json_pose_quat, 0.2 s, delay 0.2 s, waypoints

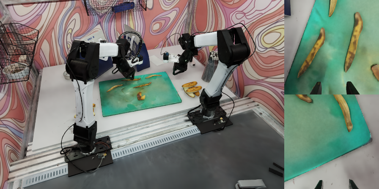R 304 -262 90, 32 26 -91, 85 -49 16, 34. L 342 7 92, 23 -37 -90, -95 -31 -11, 34. Camera -475 210 709, 70 -23 -67, -32 -95 -1
{"right": {"position": [0.304, -0.262, 0.090], "rotation": [0.028, -0.838, -0.503, -0.210], "gripper": 0.034}, "left": {"position": [0.342, 0.007, 0.092], "rotation": [0.084, 0.781, -0.583, 0.207], "gripper": 0.034}}

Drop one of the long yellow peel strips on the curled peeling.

{"right": {"position": [0.280, -0.254, 0.090], "rotation": [0.047, -0.805, -0.577, -0.129]}, "left": {"position": [0.325, -0.027, 0.090], "rotation": [0.105, 0.739, -0.652, 0.129]}}
